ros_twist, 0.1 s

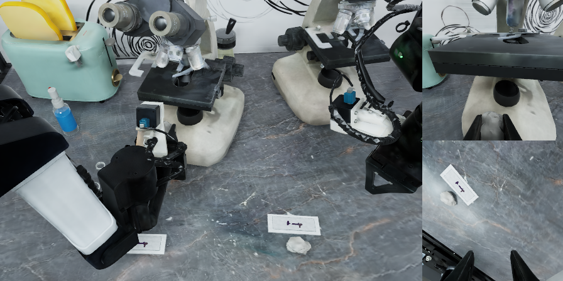R 217 -254 143, 11 12 -99, 71 -70 -1, 45. L 365 78 106, 99 -15 -7, -15 -99 1, 22. Camera -59 3 553, 66 -1 -75, -4 -100 -2

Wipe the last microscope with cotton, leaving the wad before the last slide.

right_twist: {linear: {x: 0.000, y: 0.000, z: 0.000}, angular: {x: 0.00, y: 0.00, z: 0.00}}
right_gripper: {position: 0.045}
left_twist: {linear: {x: 0.033, y: 0.000, z: -0.004}, angular: {x: 0.00, y: 0.00, z: 0.00}}
left_gripper: {position: 0.015}
